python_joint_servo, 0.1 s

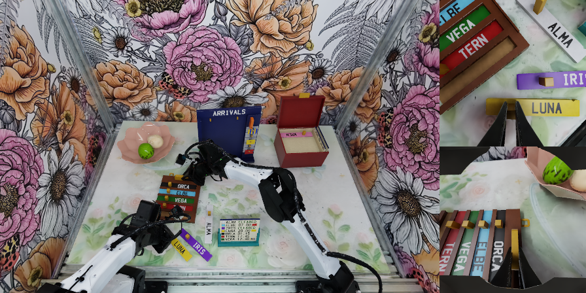R joints 41 149 120 -19 -33 -30, 418 183 33, 8 78 -63, 100 -10 0, 10. L joints -13 55 17 -28 14 28, 181 219 22, 33 -32 -89, -71 -70 -1, 11. Camera -140 58 887, 65 -2 -76, -1 -100 2
right.servo_j([0.721, 2.605, 2.098, -0.323, -0.571, -0.523])
right.gripper.move(0.010)
left.servo_j([-0.233, 0.956, 0.301, -0.494, 0.239, 0.494])
left.gripper.move(0.011)

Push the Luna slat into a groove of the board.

right.servo_j([0.721, 2.598, 2.082, -0.309, -0.554, -0.505])
right.gripper.move(0.000)
left.servo_j([-0.226, 0.948, 0.322, -0.529, 0.252, 0.505])
left.gripper.move(0.000)
